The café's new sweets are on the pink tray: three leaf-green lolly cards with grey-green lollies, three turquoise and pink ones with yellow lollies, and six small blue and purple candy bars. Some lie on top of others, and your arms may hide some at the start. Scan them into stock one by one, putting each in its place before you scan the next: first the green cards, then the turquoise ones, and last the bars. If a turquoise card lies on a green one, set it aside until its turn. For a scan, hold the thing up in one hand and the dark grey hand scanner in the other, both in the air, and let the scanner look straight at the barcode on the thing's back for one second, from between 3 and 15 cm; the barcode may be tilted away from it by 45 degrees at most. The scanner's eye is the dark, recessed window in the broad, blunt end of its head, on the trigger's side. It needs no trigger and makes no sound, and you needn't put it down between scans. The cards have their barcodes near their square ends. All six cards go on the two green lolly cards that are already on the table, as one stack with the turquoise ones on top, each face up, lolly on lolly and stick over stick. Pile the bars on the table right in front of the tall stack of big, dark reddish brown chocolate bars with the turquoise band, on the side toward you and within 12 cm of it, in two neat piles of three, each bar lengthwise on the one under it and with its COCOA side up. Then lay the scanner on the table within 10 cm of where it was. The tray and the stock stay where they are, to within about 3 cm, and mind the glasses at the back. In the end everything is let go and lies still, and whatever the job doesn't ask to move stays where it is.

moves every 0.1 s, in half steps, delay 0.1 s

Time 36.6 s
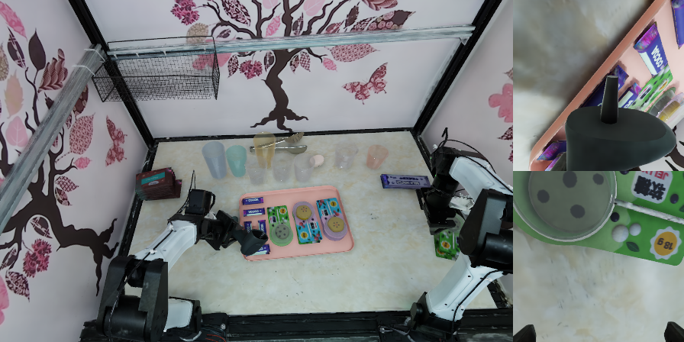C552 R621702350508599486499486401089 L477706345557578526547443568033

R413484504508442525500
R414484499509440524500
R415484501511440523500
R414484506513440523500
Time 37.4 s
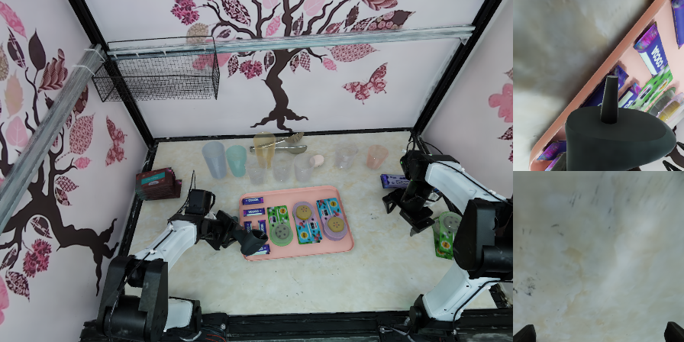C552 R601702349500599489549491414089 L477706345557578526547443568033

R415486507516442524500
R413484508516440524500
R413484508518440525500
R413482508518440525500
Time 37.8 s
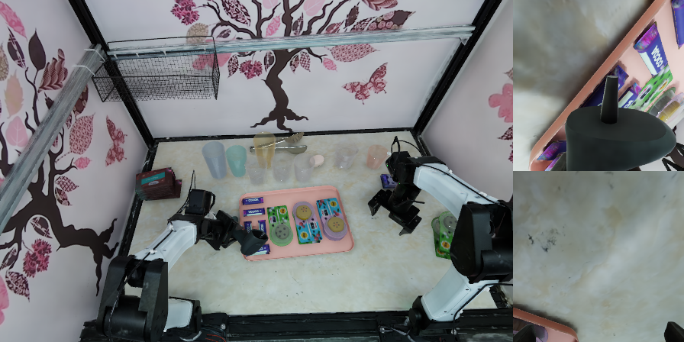C552 R591702349495599491571498430089 L477706345557578526547443568033

R412482506518442525500
R411482509518442525500
R410482507520442524500
R412482506522440524500
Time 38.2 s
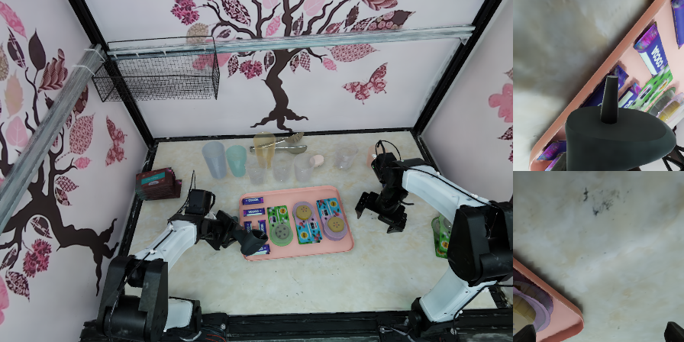C552 R580703349490599493587505452089 L477706345557578526547443568033

R412482506524440523500
R410480507526440522500
R409478508526442522500
R409478508527442524500
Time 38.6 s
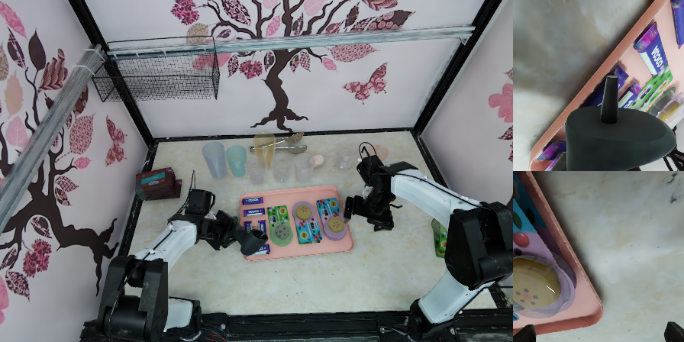C552 R570703348487599497597512478089 L477706345557578526547443568033

R409478510525442525500
R409476510525440525500
R407476508525440525500
R405478509525440525500
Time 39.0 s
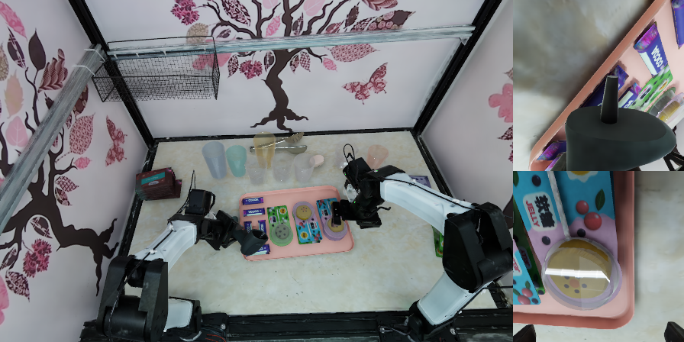C552 R560703348482598500598518505089 L477706345557578526547443568033

R403478510525440525500
R403480510525440525500
R402480513527440524500
R400480513527440524500
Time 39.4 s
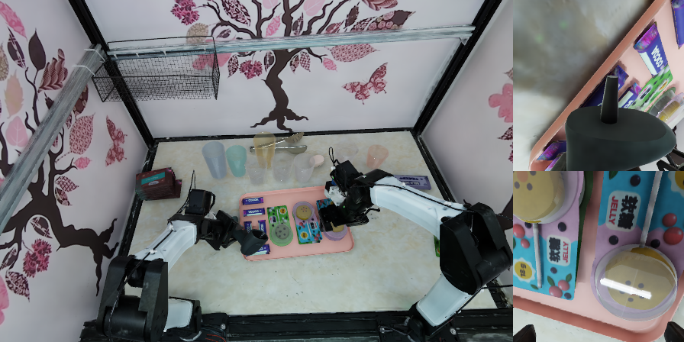C552 R548704347476597502591521535089 L477706345557578526547443568033

R399476516530440523500
R395474517532440522500
R395472517533442524500
R395472517533442524500
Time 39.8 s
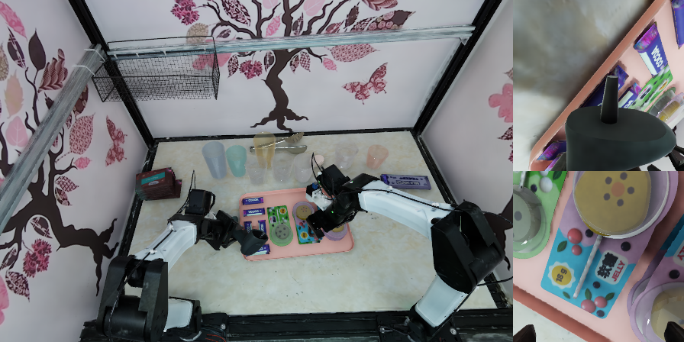C552 R539704347473596505580520557089 L477706345557578526547443568033

R397472517533442524500
R394472515532440522500
R394470515535440523500
R398470514532442522500
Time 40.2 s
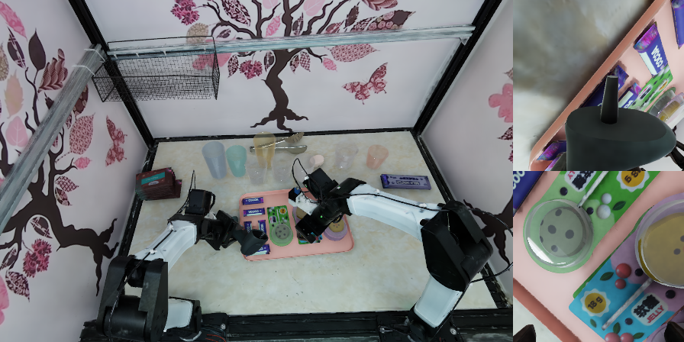C552 R528705347468594508562514577089 L477706345557578526547443568033

R417468513526456522500
R422468513523460521500
R427468511521464522500
R426468509521464520500
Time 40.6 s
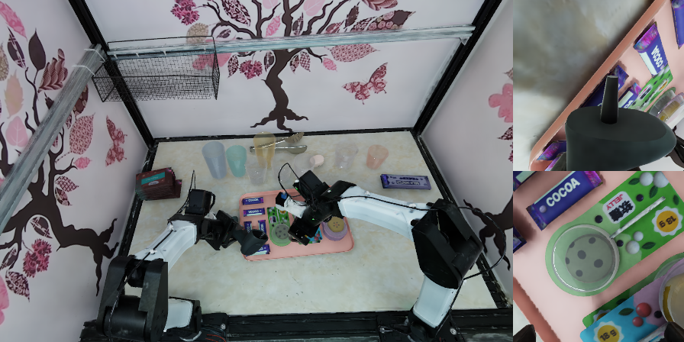C552 R522705348464593510547508588089 L477706345557578526547443568033

R429468506519468521500
R436466508514474520500
R441466508514476520500
R441466508512476519500
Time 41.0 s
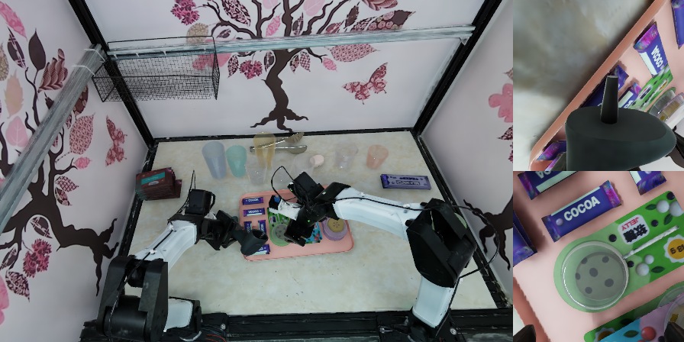C552 R518705348463592511538505592089 L477706345557578526547443568033

R439468504512474519500
R437468503512474519500
R442468501510478520500
R449468503508482520500
